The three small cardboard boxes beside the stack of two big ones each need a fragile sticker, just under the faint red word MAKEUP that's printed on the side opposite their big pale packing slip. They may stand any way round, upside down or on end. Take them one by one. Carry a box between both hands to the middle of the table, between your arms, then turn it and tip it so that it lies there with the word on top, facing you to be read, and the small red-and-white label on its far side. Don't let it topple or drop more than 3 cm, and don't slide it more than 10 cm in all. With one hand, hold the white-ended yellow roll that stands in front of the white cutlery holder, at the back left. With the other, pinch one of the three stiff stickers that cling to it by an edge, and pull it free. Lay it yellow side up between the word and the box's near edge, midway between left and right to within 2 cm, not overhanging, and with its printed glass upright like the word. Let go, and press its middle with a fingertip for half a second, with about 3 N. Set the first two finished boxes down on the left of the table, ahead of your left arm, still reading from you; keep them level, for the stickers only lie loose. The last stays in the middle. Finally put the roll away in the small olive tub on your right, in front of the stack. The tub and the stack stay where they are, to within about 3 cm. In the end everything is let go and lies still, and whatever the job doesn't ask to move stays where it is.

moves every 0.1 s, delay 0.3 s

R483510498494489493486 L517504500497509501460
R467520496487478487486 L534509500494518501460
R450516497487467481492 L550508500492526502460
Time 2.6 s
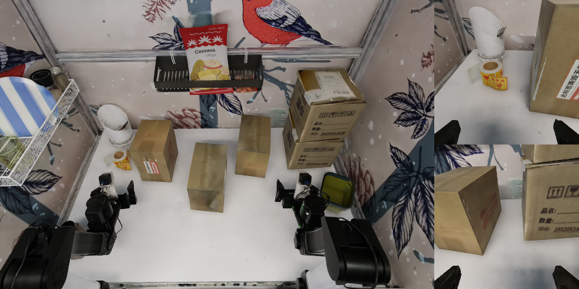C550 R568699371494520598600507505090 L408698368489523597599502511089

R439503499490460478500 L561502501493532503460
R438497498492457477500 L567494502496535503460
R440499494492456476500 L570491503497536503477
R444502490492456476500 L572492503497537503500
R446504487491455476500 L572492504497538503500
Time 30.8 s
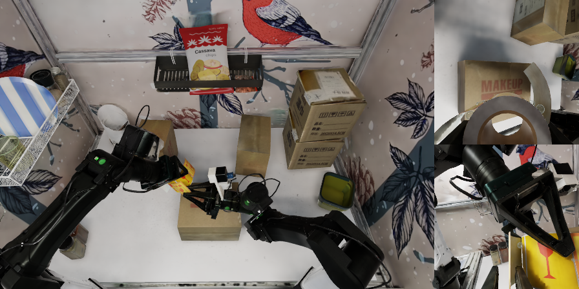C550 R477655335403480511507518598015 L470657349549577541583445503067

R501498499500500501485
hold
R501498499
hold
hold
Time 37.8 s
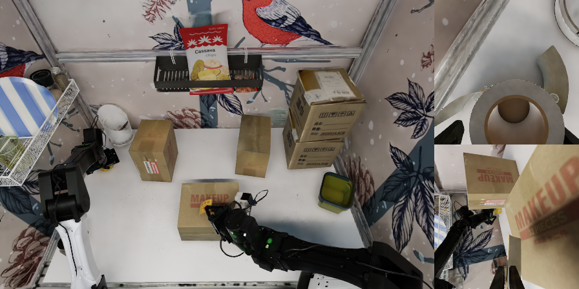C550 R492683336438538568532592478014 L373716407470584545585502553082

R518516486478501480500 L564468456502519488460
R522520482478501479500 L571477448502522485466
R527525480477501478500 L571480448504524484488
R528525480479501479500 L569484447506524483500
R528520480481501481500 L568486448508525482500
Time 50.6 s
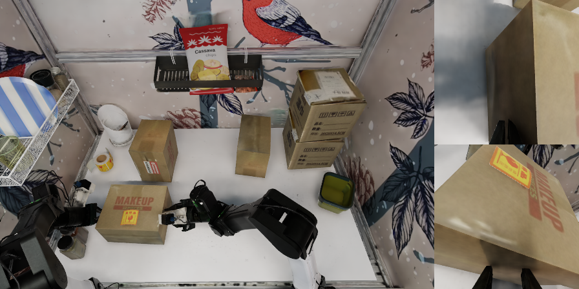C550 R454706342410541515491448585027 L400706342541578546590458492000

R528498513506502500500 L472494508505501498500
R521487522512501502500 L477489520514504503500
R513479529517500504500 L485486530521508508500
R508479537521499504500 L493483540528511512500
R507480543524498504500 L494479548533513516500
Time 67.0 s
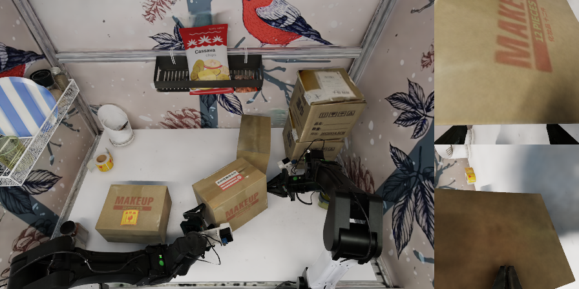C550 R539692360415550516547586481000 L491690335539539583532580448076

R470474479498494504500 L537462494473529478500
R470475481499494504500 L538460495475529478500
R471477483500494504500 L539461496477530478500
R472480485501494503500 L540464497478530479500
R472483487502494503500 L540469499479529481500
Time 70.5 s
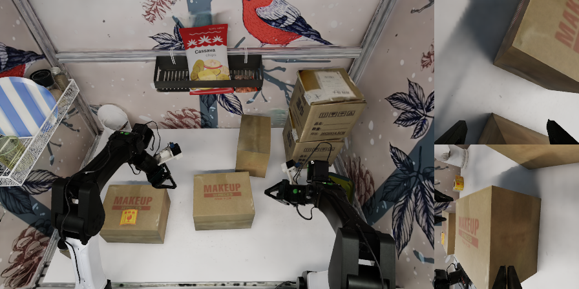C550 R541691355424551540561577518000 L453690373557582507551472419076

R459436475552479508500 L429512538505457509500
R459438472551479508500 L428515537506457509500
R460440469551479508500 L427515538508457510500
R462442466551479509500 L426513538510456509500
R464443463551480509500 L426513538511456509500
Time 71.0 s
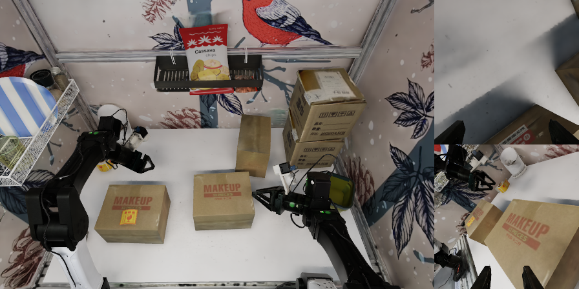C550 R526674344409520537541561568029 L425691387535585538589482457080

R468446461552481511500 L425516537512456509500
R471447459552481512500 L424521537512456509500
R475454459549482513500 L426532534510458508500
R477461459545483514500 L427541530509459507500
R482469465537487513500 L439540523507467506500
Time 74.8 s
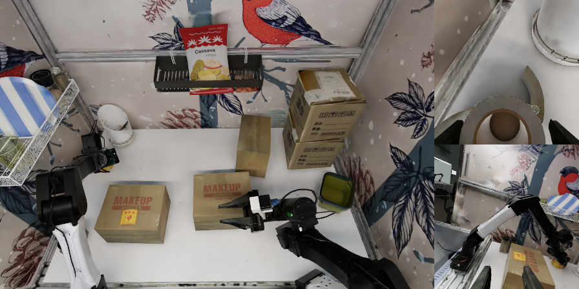C550 R502650316403483484489475596029 L372718411470573561590500543080

L501501499500501500486
L501501500500501500490
L501501499500500500490
L501501499500500499490
L502498496498500499490
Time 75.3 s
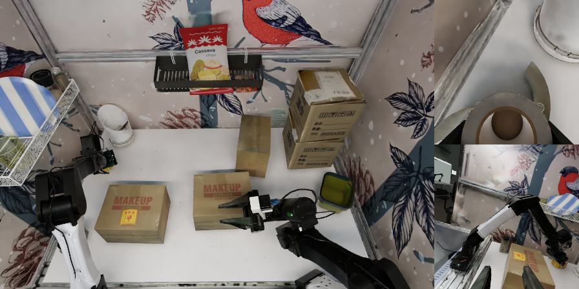C550 R502650316403483484489475596029 L372720410471574561590500543067

L503494493496500498490
L508477488496503498490
L514460484496506498490
L528453479494515498490
L538446479495524498490
L550435479498534499490
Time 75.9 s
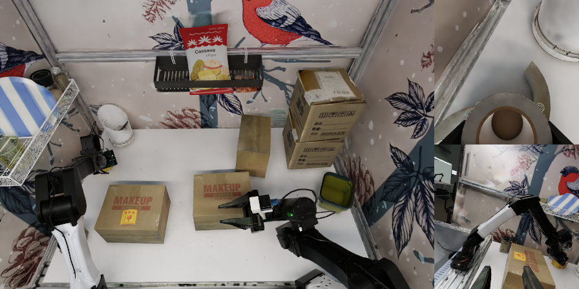C550 R502650316403483484489475596029 L373719408473576559591500541067

L559429477501541499490
L568426472503546499490
L573425469505549499490
L573428465506550499490
L572432461507550499490
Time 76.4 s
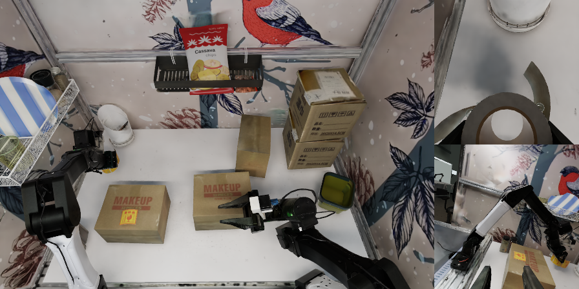C550 R502650316403483484489475596029 L388704399498581558600498506067

L571434457510549498490
L570432455512549497490
L570430453516549496490
L570430451517549495490
L571432448520548494490
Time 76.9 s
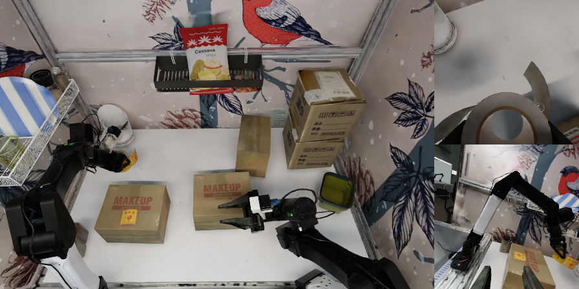C550 R502650316403483484489475596029 L412685386533578553587497451067

L570433446521548492490
L570436442522547491490
L569439440522546489490
L568441437523545487490
L566442435524545486490
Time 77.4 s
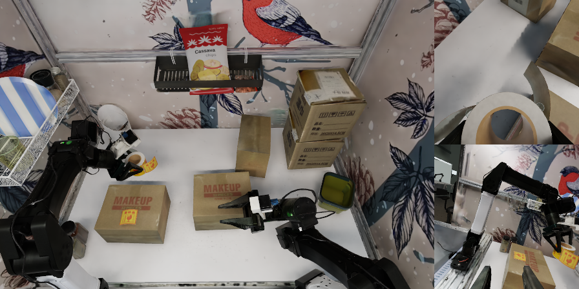C550 R502650316403483484489475596029 L435669370563568537547505412067

L564444432524544484490
L561446430524543482490
L557448427523541481490
L553450425522539480490
L543456431518533482490
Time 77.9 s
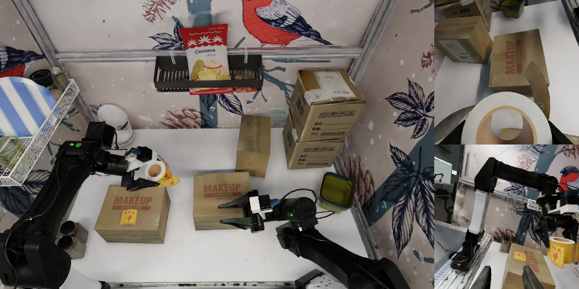C550 R502650316403483484489475596029 L459658350584554511496525403067

L534463438513528485490
L519471457507518488490
L508477472503510491490
L501479481501505493490
L500480483500503494490
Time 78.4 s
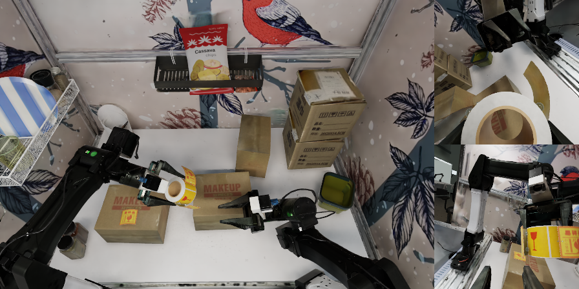C550 R502650316403483484489475596029 L477649330590542485464547419067

L500481483500503494490
L500480483499503494490
L500482485499503495490
L500487489499502496490
L501492495
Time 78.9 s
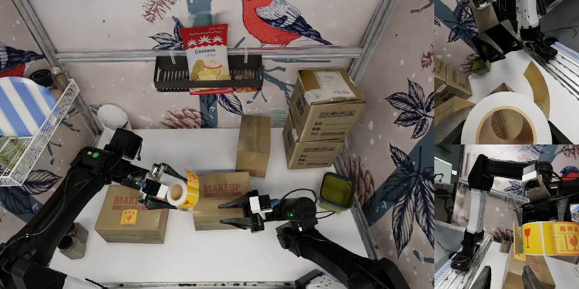C550 R502650316403483484489475596029 L477647328590539483464549421067

L501496499
L501498501
L500499502
hold
hold
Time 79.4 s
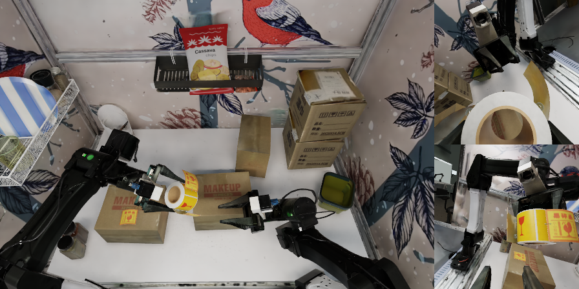C550 R502650316403483484489475596029 L477644325591536481464549421067

hold
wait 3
R495501502500503501500
R489501504499507502500
R482499503499507502500
R479495503501506502500
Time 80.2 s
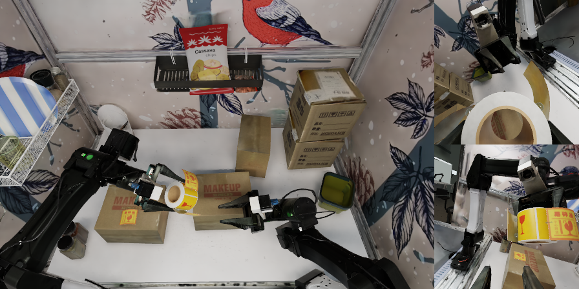C550 R502650316403483484488476596029 L477643325592536481464550421067

R479493504502505501500
R478490505502505502500
R479490505502505502500
R481492505502505501500
R484492506502505501500
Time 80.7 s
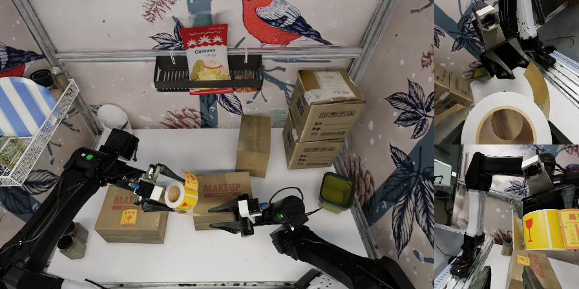C550 R494649314403482485489477597029 L477643325592536481464550421067

R485490506503504501500
R486491504502503501500
R487492503502502502500
R492492503502502502495
R496493504503503502495
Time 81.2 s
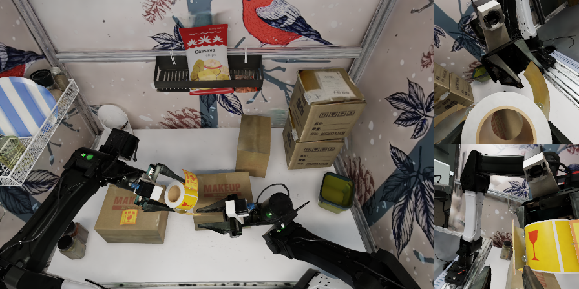C550 R487649313403483485489477597029 L477643325592536481465550421067

R499491504504503503500
R499490503504502503500
R500490502503502503500
R500490502503502503500
R500491502503502502489
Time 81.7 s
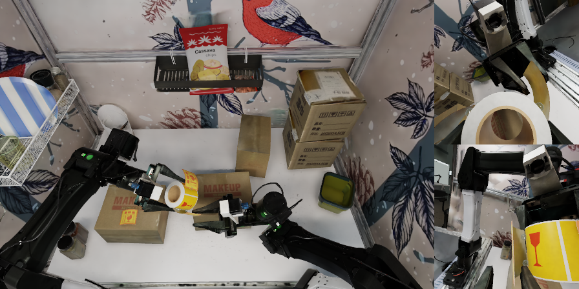C550 R486649313402483486490478597025 L477643325592536481465550421067

R500493501503501502489
R500495500502500501494
hold
hold
hold
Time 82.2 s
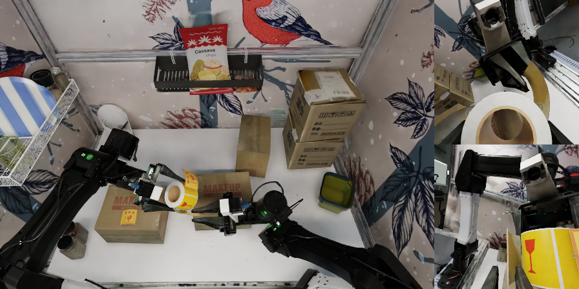C550 R485647314403482487492475597015 L477643325592536481465550421067

R501500499500500500485
R501500499500500500485
hold
hold
hold
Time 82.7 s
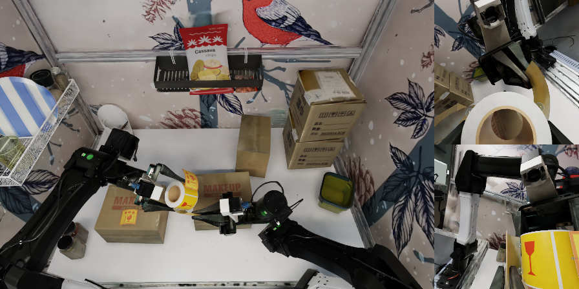C550 R485647314403482487492475597002 L477643326592536482464550421067

hold
R502500497500499500499 L498501500
R504501494500498500499 L496502500501501501490
R508499488502495500499 L492504506502499503490
R511498481504493501499 L488507512504498504490
R514496473507489502499 L483511520505494507490
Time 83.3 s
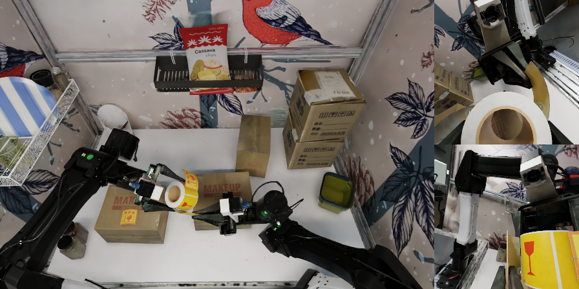C550 R485647314402482487492475597002 L477643325591536481464549421067

R514499469509486502499 L481514523506493509490
R513503469509485501499 L481514522507492510490
R512505469509484500499 L481513522507492510490
R510504475505488500499 L483510524506491508490
R508503482502491499499 L485507527506490507490
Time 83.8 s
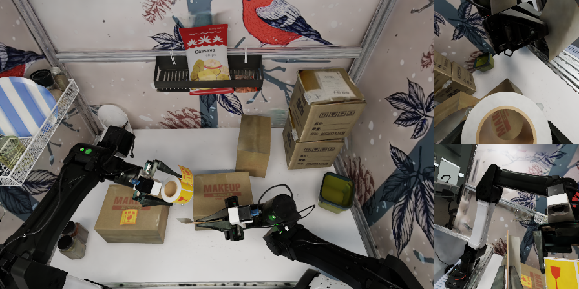C550 R490642305406480474482465592002 L472647333589543489466551421067

R505506494491498498499 L482506533502483504490
R502510505481504496499 L478506538499477501490
R501516514471510495499 L468512545494468498490
R500517522465514495499 L460516548491462497490
R500520529460517495499 L453514551492458495490
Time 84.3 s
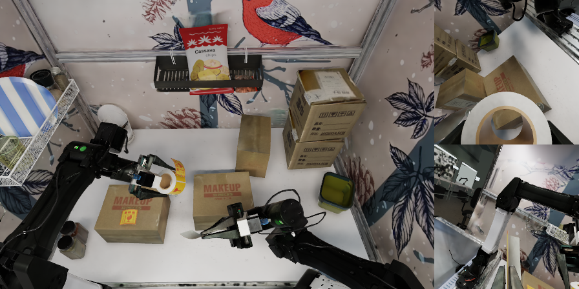C550 R493641299409479465475462589002 L465651343586551505475551418067

R499524535457518495499 L451511554493456494490
R500528539455519495499 L448512555493455494490
R501531541455519495499 L446512556494454494490
R503533543455520496499 L441513555494454493490
R504535543456520496499 L438515554495453493490
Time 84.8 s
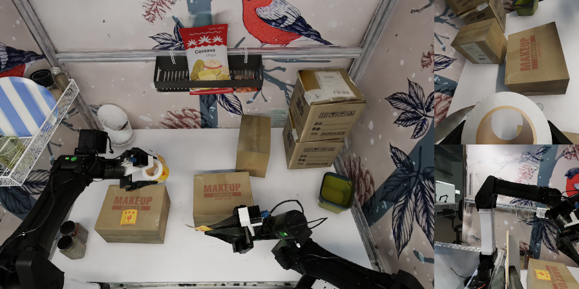C550 R494646306404473491491501600002 L448662360577552537521534408067

R506539544455520496499 L435518553495453493490
R507541543456520497499 L433524552494453493490
R509543541456520497499 L430527548493452494490
R510545540456520498499 L428528545494452494490
R512546537457520498499 L426529540495451495490
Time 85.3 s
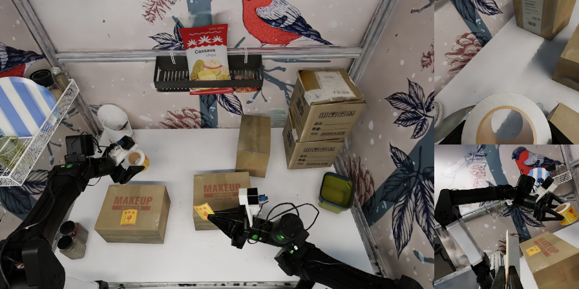C550 R496654319405480525513548587002 L427672377551556565569519430067

R513545536458521499499 L425530536495451495490
R513543534458521499499 L424532532495451495490
R513540533459521500499 L424531530496451496490
R513535531460521501499 L424526529498450497490
R513534528460522501499 L424523528500450499490
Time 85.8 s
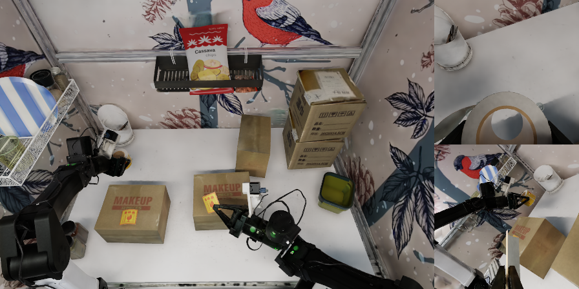C550 R499668331414502551531582549002 L403691389516567573597503476067

R513531527463521501499 L427523527501451500490
R513528526465521500499 L429526525501453501490
R511522523471518500499 L439521524503461502490
R508515519477515500499 L447515521504468503490
R506512512485510500499 L462507514505478504490
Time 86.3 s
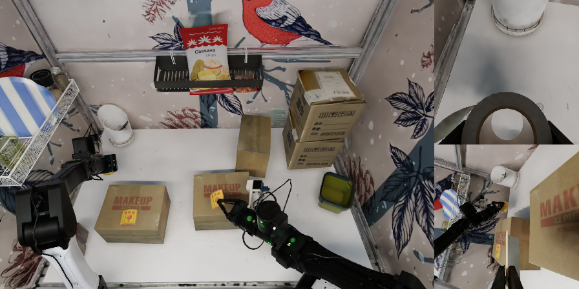C550 R502677340427527563535593501002 L381709398482576562595498530067

R505510508491507500499 L473502509505486505490
R505510505494505499499 L482503504504491505490
R504507505496504499499 L485507504504493505490
R503505506498503499499 L486508503504494505490
R502503506 L487509501503495505490
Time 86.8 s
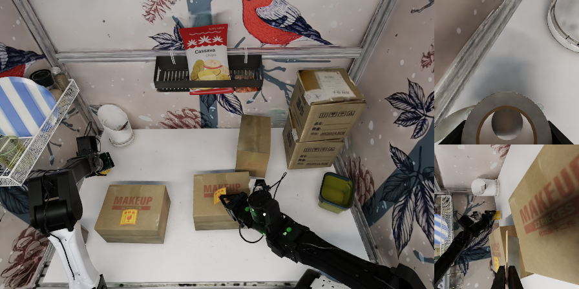C550 R503680344434538565534592481002 L371717402469577556586498551067

R501502505 L488506500502496505490
R501499503 L488504499502496505490
R500497502 L489504498501496504490
R500497502 L489504498501496504490
L489504498500496504490
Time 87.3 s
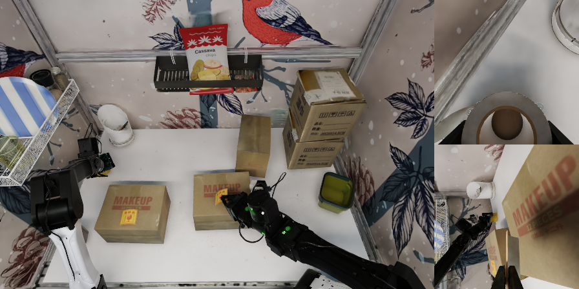C550 R504682345436541565535591478002 L371719403468576557585497552067

L489504497500496504490
L490503497500496503490
L492503497500497502490
L495503497
L497503497
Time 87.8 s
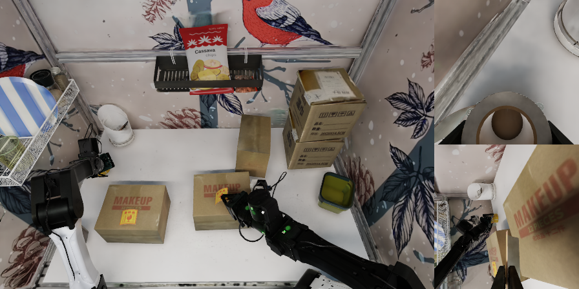C550 R504681345436540566534591478002 L369719404465574557584498554067

L499503498
L500503498
L500502498
L500502498
L500503498
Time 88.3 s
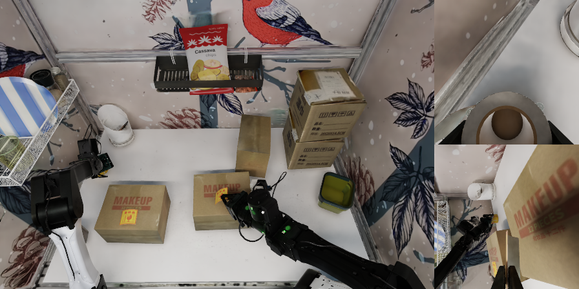C550 R504681345436540566534591478002 L368719403463573557584499555067

L500502498
L500502498
L500502498
L500502498
L500502498
R498502499500497501499 L500502498499500500521
R497503498501494502499 L500502498499500500521
R499509499500494501499 L500502498499500500509
R502516498500493500499 L502499501500501500495
R504522498498495499499 L506493499499501500500
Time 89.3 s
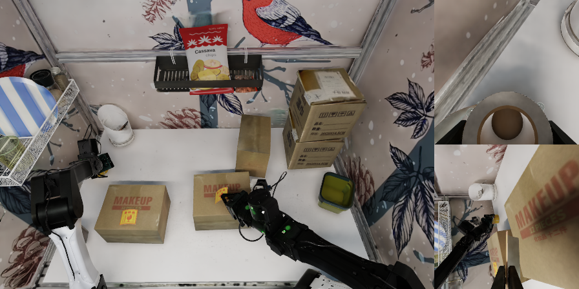C550 R504680346436538566533592479002 L367720403463574556583499556086

R505523498497496498499 L507490496498501500500
R502515496498496498499 L508478494
R501509496499497499499 L509466493
R504519490495497495514 L510452495502503501500
R509531487491498491514 L511439499505504502500
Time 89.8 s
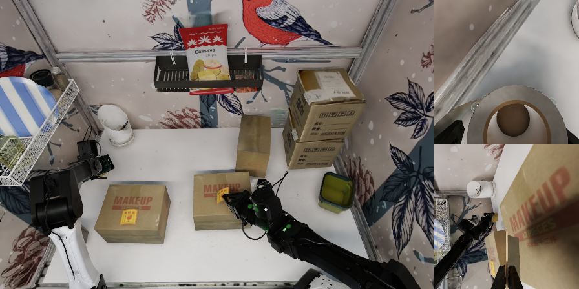C550 R506684347433539563534592479002 L367722400463577553583501556082

R511530485486499486518 L524441498504512503460
R513525484482499481507 L538449496501518504460
R515516484481499479500 L559455490498528505460
R516510484481498479500 L574459485496534506460
R521515481481499478500 L583461482496539506466
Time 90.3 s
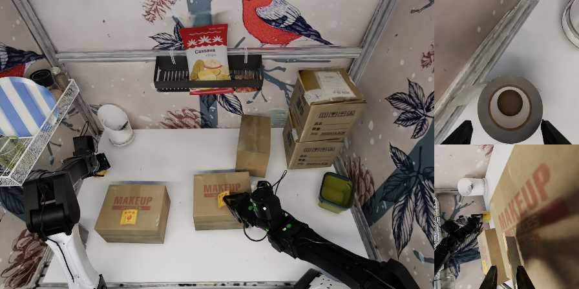C550 R507689345436550558542586472021 L371710397465577553585503552043

R525521478480499478500 L585460481497541507488
R526518478481500480500 L585461480498543507500
R526512479484501482500 L584464479498545507500
R517500486488501485489 L583466479499546507500
R509490494491501488489 L582468478500546506500
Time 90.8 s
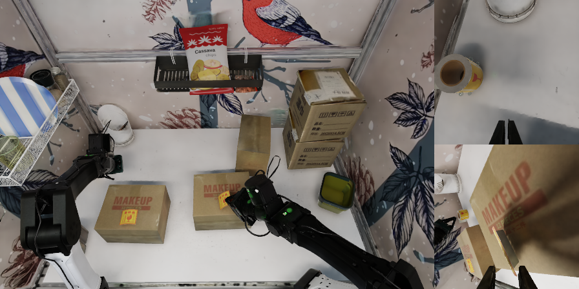C550 R511687342445569547557572460021 L400700390483580558598513512000

R498489501493501492484 L582470477502547505500
R493493504494501494489 L582470476504547503500
R489507505492501495500 L583473473505547502500
R486515509491502495500 L584475470506548501500
R488519509491503496500 L580487463505548501500
